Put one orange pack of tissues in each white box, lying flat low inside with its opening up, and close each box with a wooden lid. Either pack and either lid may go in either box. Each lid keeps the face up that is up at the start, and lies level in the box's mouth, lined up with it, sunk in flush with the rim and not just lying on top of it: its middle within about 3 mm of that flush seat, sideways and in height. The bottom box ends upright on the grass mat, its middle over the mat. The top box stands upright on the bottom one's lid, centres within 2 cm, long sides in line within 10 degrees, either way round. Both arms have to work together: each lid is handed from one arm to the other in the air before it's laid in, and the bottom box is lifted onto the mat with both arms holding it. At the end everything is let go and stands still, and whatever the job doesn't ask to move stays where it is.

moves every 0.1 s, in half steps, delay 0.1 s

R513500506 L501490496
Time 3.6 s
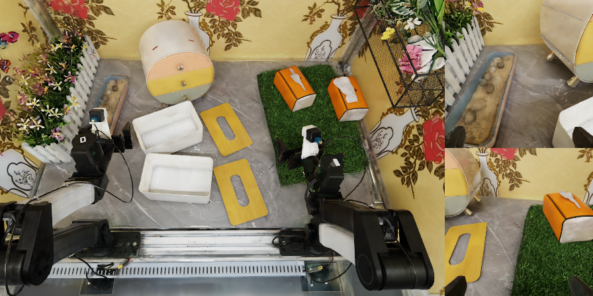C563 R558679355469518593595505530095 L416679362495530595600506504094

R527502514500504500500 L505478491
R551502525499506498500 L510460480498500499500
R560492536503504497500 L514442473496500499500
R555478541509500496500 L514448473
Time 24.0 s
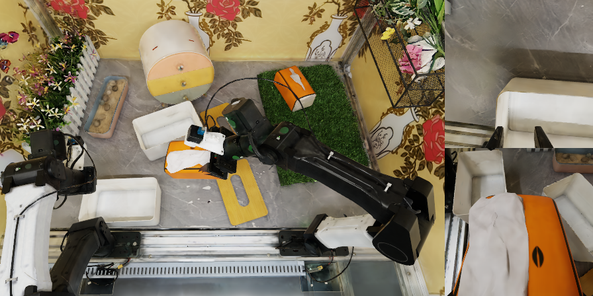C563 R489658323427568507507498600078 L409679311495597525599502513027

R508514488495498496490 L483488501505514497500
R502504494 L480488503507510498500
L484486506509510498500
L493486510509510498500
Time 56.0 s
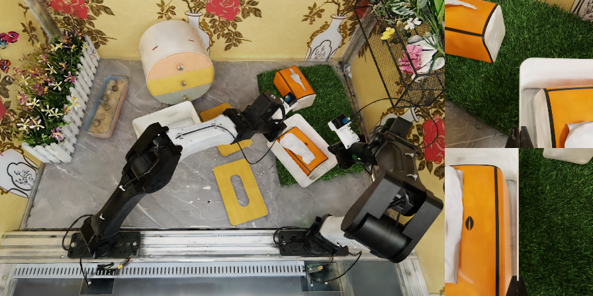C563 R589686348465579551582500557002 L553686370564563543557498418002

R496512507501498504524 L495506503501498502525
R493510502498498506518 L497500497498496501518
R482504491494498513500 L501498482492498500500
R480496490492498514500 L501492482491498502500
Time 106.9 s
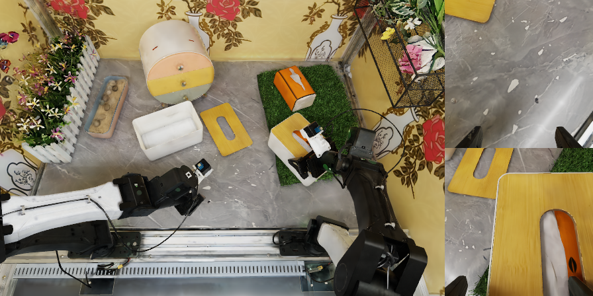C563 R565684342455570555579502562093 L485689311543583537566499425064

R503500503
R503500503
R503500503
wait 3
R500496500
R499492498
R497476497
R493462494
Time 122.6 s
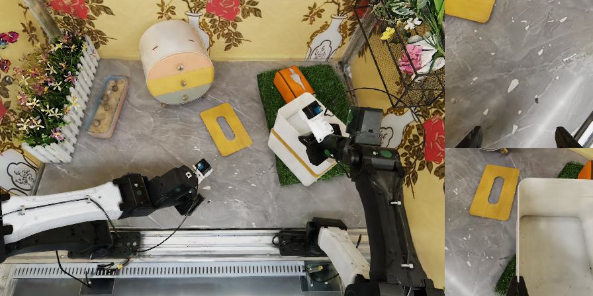C563 R557660341459570558580497561002 L485689311543583537566499425064

R499526496
R497522495
R498518493
R498516493
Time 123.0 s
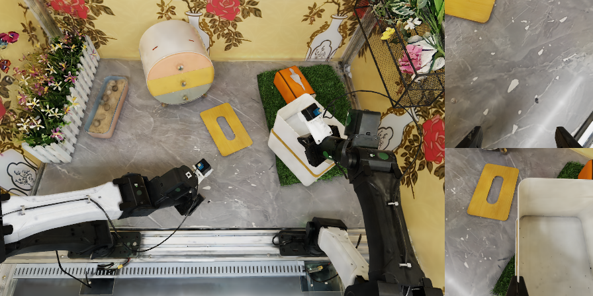C563 R557662341459569559579496561002 L485689311543583537566499425064

R498516493
R498518491498498501524
R498518491498498501524
R498516491496500501518
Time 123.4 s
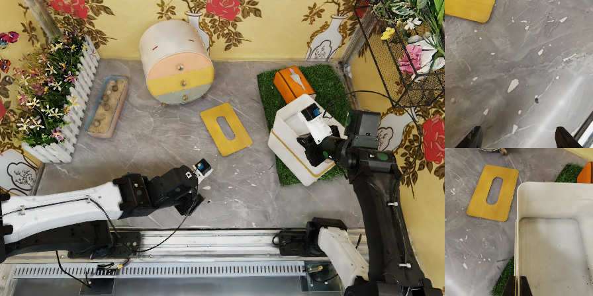C563 R557661342458568560579495561015 L485689311543583537566499425064

R499518489492500500500
R498518491492500500500
R500514492492502500500
R502508492492502500500
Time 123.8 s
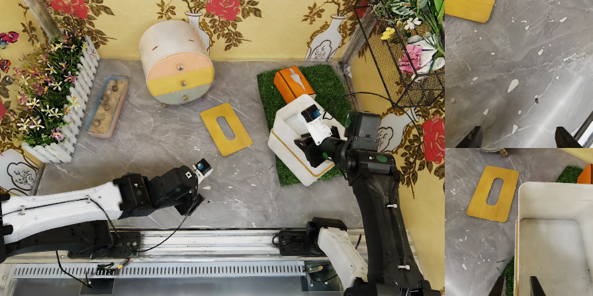C563 R557662342458568560579494561025 L485689311543583537566499425064

R502500494494502500500
R503472497
R501442498
R504412516
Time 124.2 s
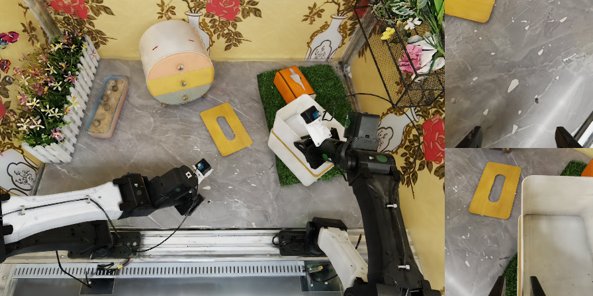C563 R557663340458569558579496561025 L485689311543583537566499425064

R504402530
R507426550
R507452562494502500500
R507470562494502498500
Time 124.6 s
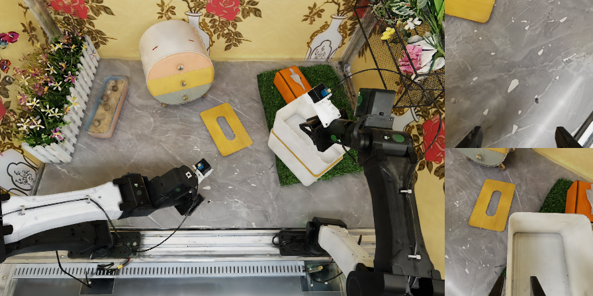C563 R558648347458568560579495561025 L485689311543583537566499425064

R509474569494504498500
R510466576497508497500
R514462583497510495500
R515472587495512495500
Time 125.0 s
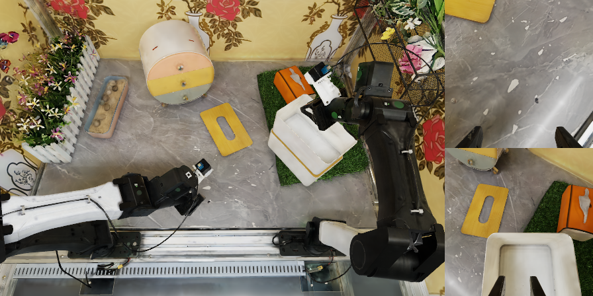C563 R559646358458571557579498561025 L485689311543583537566499425064

R515480585493512494500
R514482583491512495500
R516494584491514495500
R516504582491514495500
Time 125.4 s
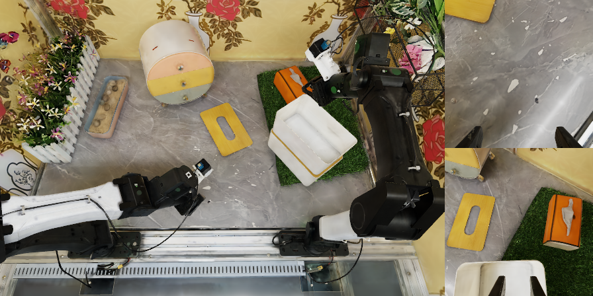C563 R561643374462573556582498558025 L485689311543583537566499425064

R517514578489514495500
R518526576489514495514
R520534574491514495514
R520540568491512495507
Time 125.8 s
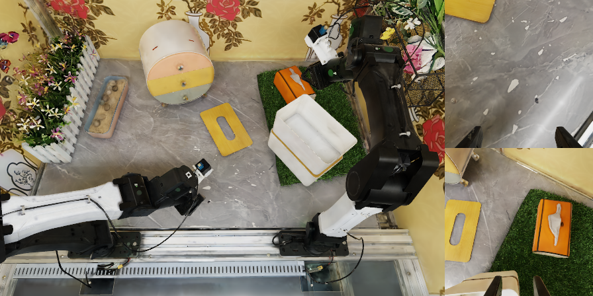C563 R564646387466577554584500554034 L485689311543583537566499425064

R521544571493512494525
R525544574496512493525
R527544572496514493514
R529546573498514493521
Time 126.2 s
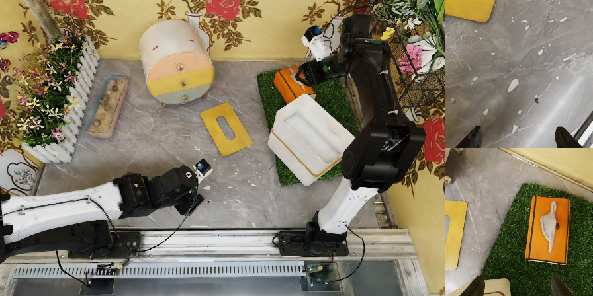C563 R566656397469581550586502551062 L485689311543583537566499425064

R529548573498514493520
R528546568498514493511
R526540563498512493512
R524532555499512496512
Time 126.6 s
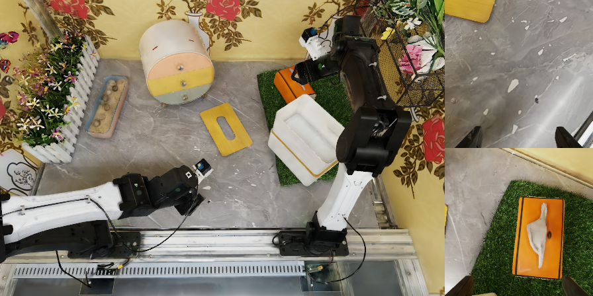C563 R569665406472583548588502547084 L485689311543583537566499425064

R520522545501510496507
R521518537501510496500
R520514533501508496500
R517508528501508496500
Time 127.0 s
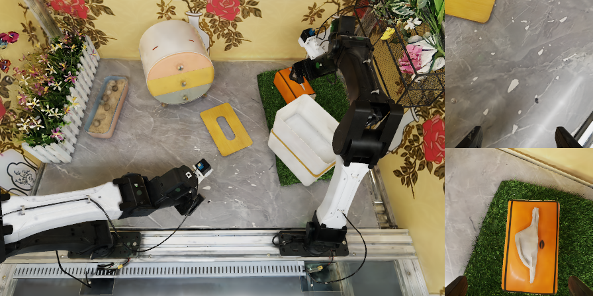C563 R570670411474584547589502545093 L485689311543583537566499425064

R516508525501508496500
R514510523499508496500
R514512523499508496500
R515516521499508496500
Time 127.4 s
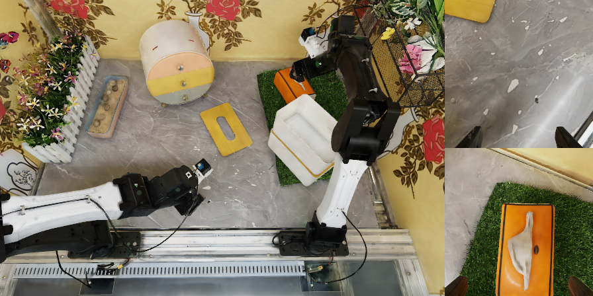C563 R571671414475584548590501544093 L485689311543583537566499425064

R514516516497506497500
R512512516499506498500
R513508514499506498500
R510506507499506498500
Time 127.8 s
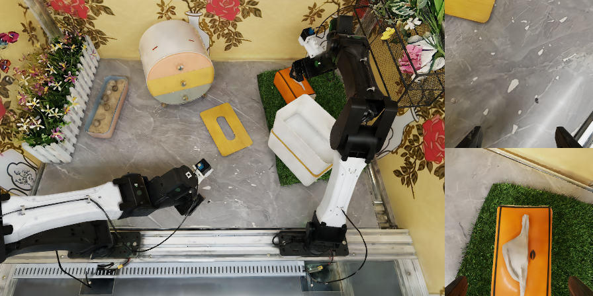C563 R572673415476585548590501544093 L485689311543583537566499425064

R510504507499506498500
R510504507499506498500
R510504507499506498500
R509504507
R507504504
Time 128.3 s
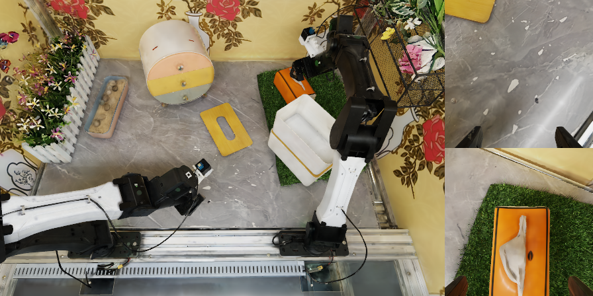C563 R572673416477585548590501543093 L485689311543583537566499425064

R504504501
hold
hold
hold
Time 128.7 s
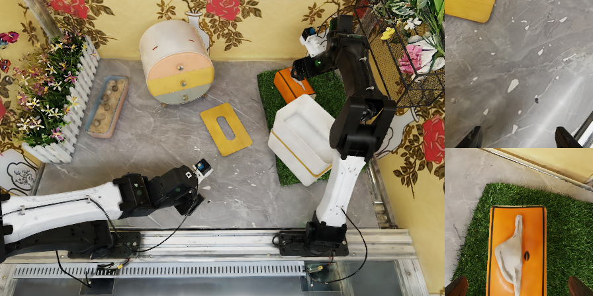C563 R573673417478585548591500541093 L485689311543583537566499425064

hold
R498504501
R497508503
R494520507
R493530510500502500500
R492542514
R492552514
R492562512
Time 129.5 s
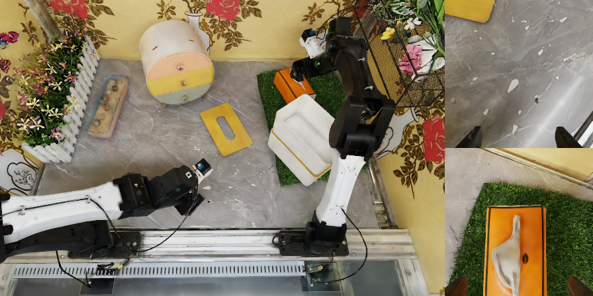C563 R574676417479585548592501540093 L485689311543583537566499425064

R490566512502502501500
R488574511
R488578511
R488574513506498500500
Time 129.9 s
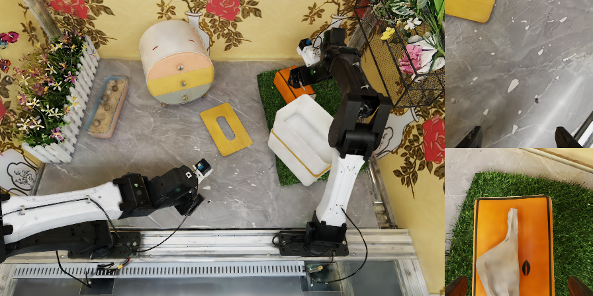C563 R574687417479586546593502538093 L485689311543583537566499425064

R490568514507498498500
R490546514509498498500
R492532512507498498500
R493518509506498500500
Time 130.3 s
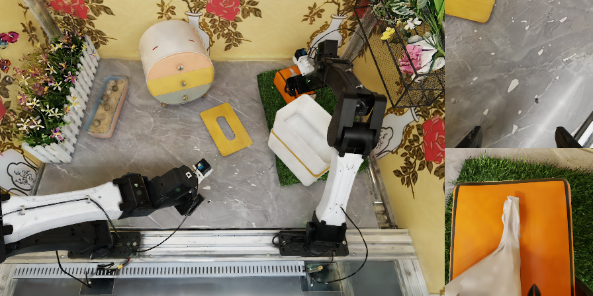C563 R573696418479586546592502538093 L485689311543583537566499425064

R493510509
R494510507504498499464
R495510505504498499464
R495510505502500499477
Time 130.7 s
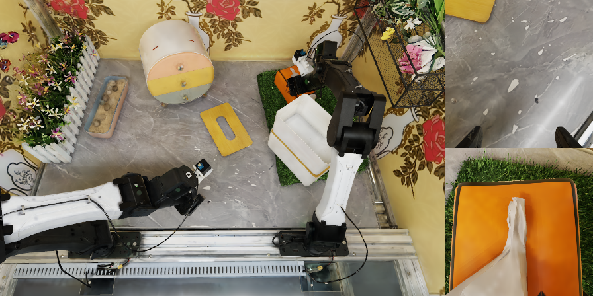C563 R573697418479586547592501538080 L485689311543583537566499425064

R495510503502498499481
R495508503502500499481
R495508503502500499481
R497496503 L502500507500496500500
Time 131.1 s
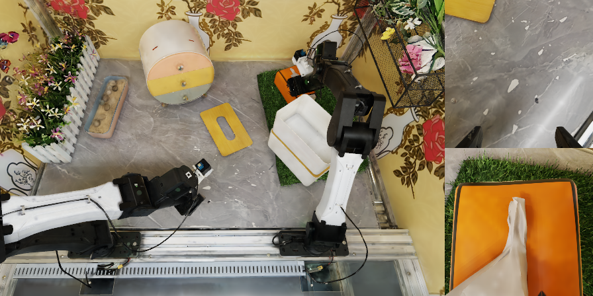C563 R573697418479586548592501538078 L485689311543583537566499425064

R497486503 L503500511500494500500
R499458502 L508500531500482500500
R502428499 L513500548500470500500
R502430499 L514494546502472499500
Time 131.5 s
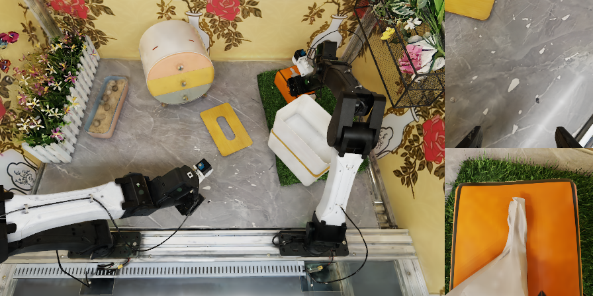C563 R573696418480586547592501538078 L485690312540584537568499427064

R505408495 L514490552503470497500
R512394489504498501490 L515490558504466495500
R517378484506498502490 L516492567504460495500
R518360480510498503490 L516494567505460497500
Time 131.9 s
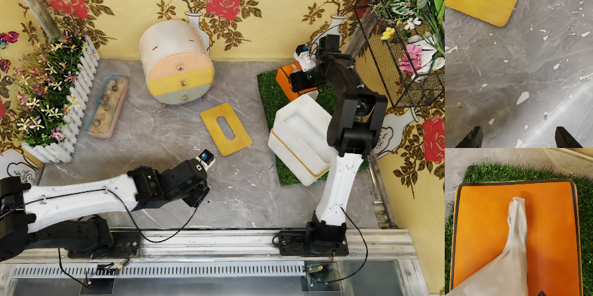C563 R573691418480587546593501538078 L488690319534584542578500437064

R520350473510496503490 L514492566505460497500
R521340469512496503490 L512490568505458497500
R509362476512494503490 L506492552503468497500
R498390477512494503490 L499496533502476499500
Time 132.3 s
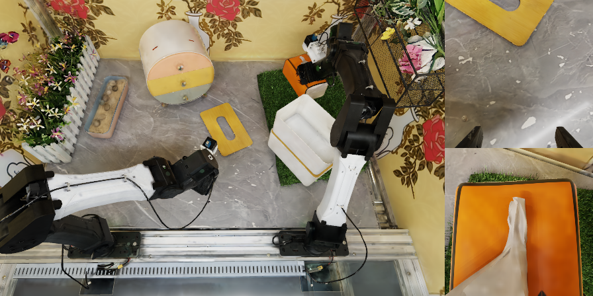C563 R578679417481586547593501536078 L491690327528583548587499451064

R495392467509492505490 L496500534502476501500
R499382460509494505490 L501502546501468502500
R500356456513494504490 L506502560501462502500
R500364465515494504490 L498502545501470502500
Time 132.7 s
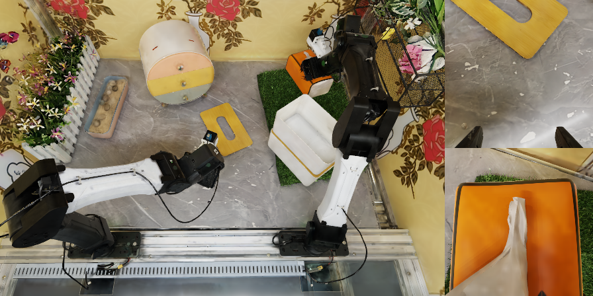C563 R579672414480587546593502537078 L493690332523583551592498461064

R499384468513494504490 L490502528501478502500
R493388459512492503490 L489504530501476504500
R493384446509492505490 L496506545501470504500
R491366435512492503490 L500506558501462504500
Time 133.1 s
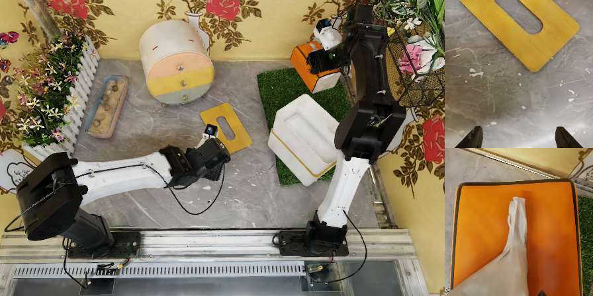C563 R580663413480585548593501537078 L493690336519583553595497469064

R493372446513492504490 L494508544501468504500
R488370434513490504490 L490508543500468506500
R483380422512488503490 L489510545500464506500
R483386408507486504490 L494512557500460506500
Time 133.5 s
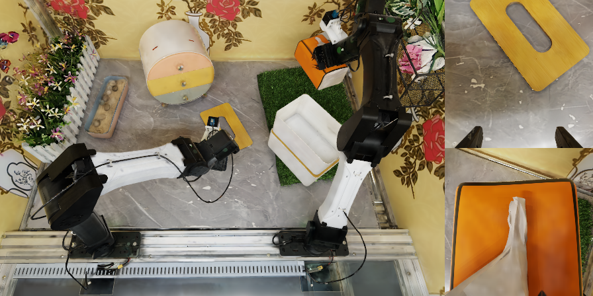C563 R580652407479585549592501538078 L496690344512583555599497484064

R478394394508484502490 L492518558500458506500
R476406387508482502490 L488520555498456508500
R472420380508480502490 L487522552498456508500
R476438410507484504490 L483518537500466508500
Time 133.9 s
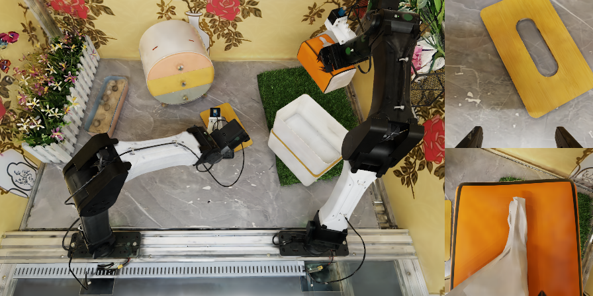C563 R579642395477585548591500542078 L499691353502583556600496502064

R475454414505484504490 L479522531500468508500
R473468413503484503490 L479524531497468510500
R469476398503482503490 L486526542500464508500
R474464418508484502490 L482524532499470510500
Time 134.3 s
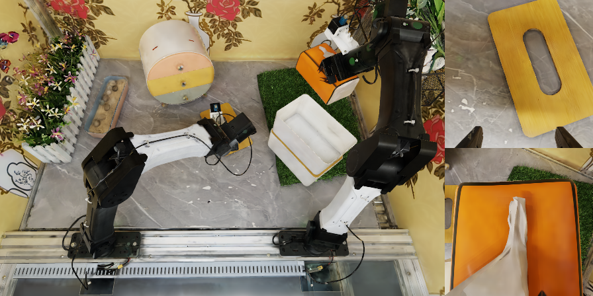C563 R577641383475586544588502547078 L501693359495583556599495516064

R474458418512484501490 L476526526499472512500
R474464416512484503490 L476524524497472512500
R473478405507484504490 L481524530497472510500
R476474424508486502490 L477524523499476510500
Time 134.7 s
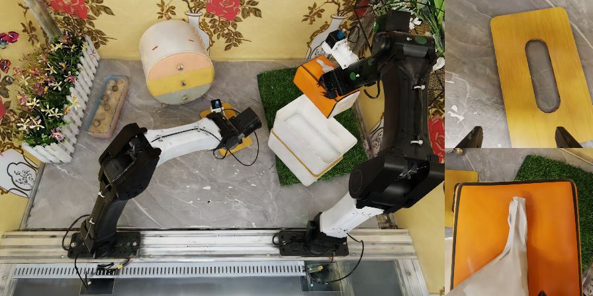C563 R574641371473587542586501551078 L502695364489583555596494528064

R475470435510486503490 L473524515499478512500
R478474440507486504490 L474522511498480514500
R478480440505488505490 L479518515499482512500
R477478443505488505490 L475520514497484512500
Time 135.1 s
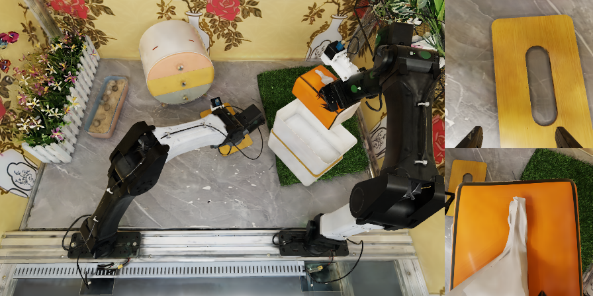C563 R573641364473586542584500554078 L503697366485583554593494535064

R477476448505490505490 L472520511497486512500
R480476453505490505490 L473518509497488512500
R481478457505492505490 L476518506499490512500
R480480459505492505490 L476518506499490512500
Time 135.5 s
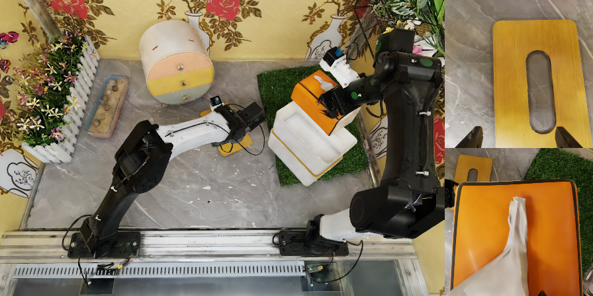C563 R572641359472586542582500557078 L503698368483583552592494540064

R482480460505492505490 L477518506499490512500
R481478457505492505490 L477518508499490512500
R482478460505492505490 L477518508499490512500
R483478464505494505490 L474516505498492514500
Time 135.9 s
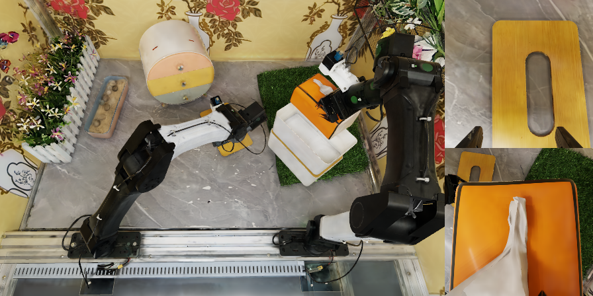C563 R571641357472586541582499558078 L503698369482583552591494542064

R484478470505494505490 L474514505498492514500
R485478473504494507490 L474514503498494514500
R484478475504494507490 L474514503499494512500
R484478475504494507490 L475516501497496512500
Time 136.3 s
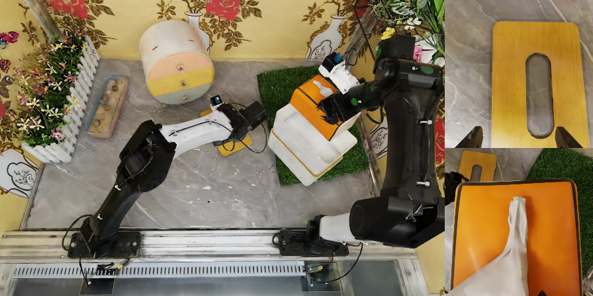C563 R571641355471586542581499558078 L503698369480583552590494543064

R486480477503496505490 L477514502497496510500
R490486485 L485510500498498508500
R495494495 L494504500
hold
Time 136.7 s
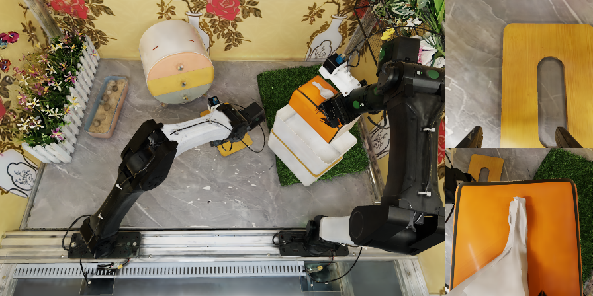C563 R569639352468585542580500560078 L500701370475583550589499545064

R501498504 L502496501
R501498504 L502496499
R501498504 L502498499
R501498504 L502498499
R503498505
R503498505
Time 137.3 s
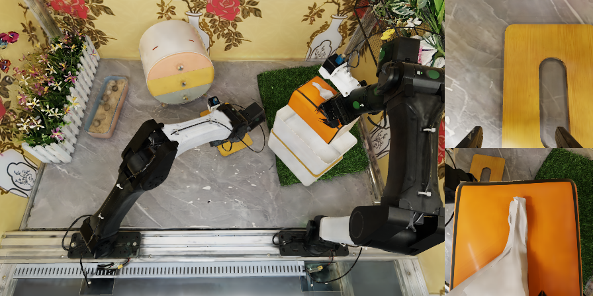C563 R569638352468585542580501560078 L500701370475583550589500545064

R501500504
hold
R501502502
R503502503
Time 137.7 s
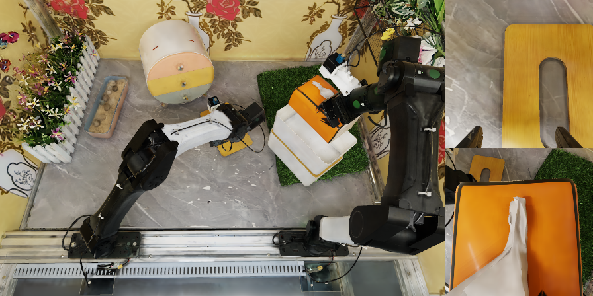C563 R569638352468585542580501560078 L500701370475583550589500545064

hold
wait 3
R502504499 L502508501
R503510497 L500516500
R504526495 L498534499
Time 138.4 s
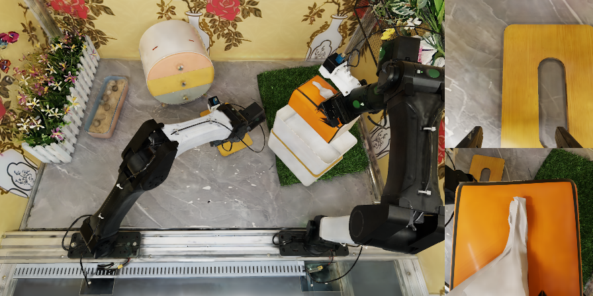C563 R569638352468585542580501560078 L500701370475583551589499545064

R507544491 L498550499498498501500
R505564489 L500554500
R504572493 L502556501
R502580499507498498490 L499554498
